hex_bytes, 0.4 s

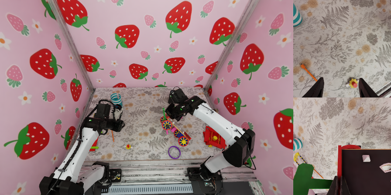R 151 656 436, -30 89 33, 72 44 -54, 6. L -159 677 379, 35 82 46, 90 -15 -41, 53. Camera 863, 1 74 67, 100 -1 0

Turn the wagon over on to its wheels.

7BC83787678D99F700FFF7AF6C77B48C478F89E738
